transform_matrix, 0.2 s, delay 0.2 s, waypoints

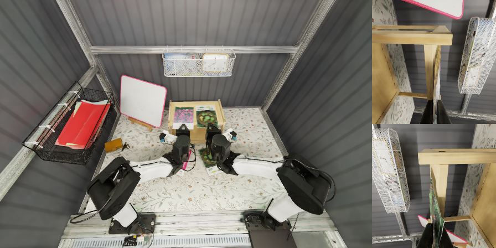R 402 -75 219, 99 4 -10, -10 -1 -100, 4. L 400 66 218, 99 -4 -11, 10 -1 99, 4. Camera -50 59 795, 63 -1 -78, -2 -100 -1
right matrix: 0.044 -0.096 0.994 0.402 -0.999 -0.007 0.043 -0.075 0.003 -0.995 -0.097 0.219; gripper: 0.004
left matrix: 0.045 0.105 0.993 0.400 0.999 -0.008 -0.044 0.066 0.004 0.994 -0.105 0.218; gripper: 0.004

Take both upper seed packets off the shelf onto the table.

right matrix: 0.044 -0.099 0.994 0.393 -0.999 -0.006 0.044 -0.083 0.002 -0.995 -0.100 0.261; gripper: 0.000
left matrix: 0.048 0.105 0.993 0.392 0.999 -0.011 -0.047 0.075 0.006 0.994 -0.105 0.261; gripper: 0.000
